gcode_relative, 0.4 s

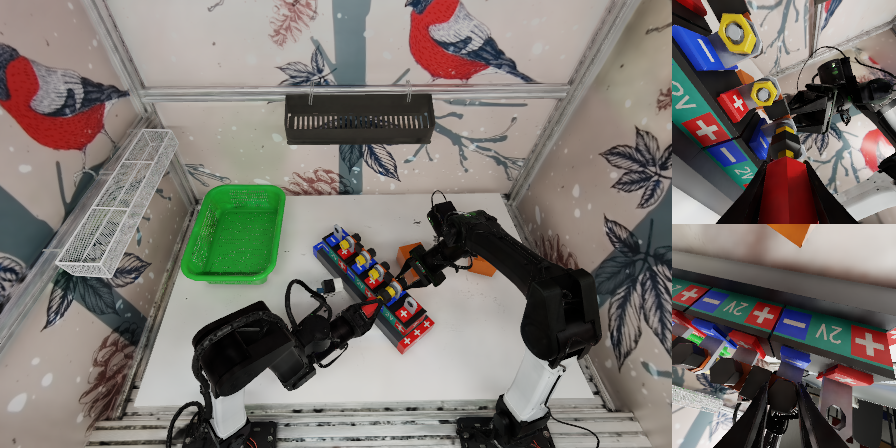R 316 -103 142, -12 64 -76, -76 -55 -35, 26. L 258 -29 137, 60 -80 -1, -29 -23 93, 32. Camera -111 72 887, 64 -1 -77, -2 -100 0

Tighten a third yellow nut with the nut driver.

T1 G91 G1 X0.0 Y0.0 Z0.0 A0.0 B0.0 C0.0 S0.0
T2 G91 G1 X0.0 Y0.0 Z0.0 A0.0 B0.0 C0.0 S0.0
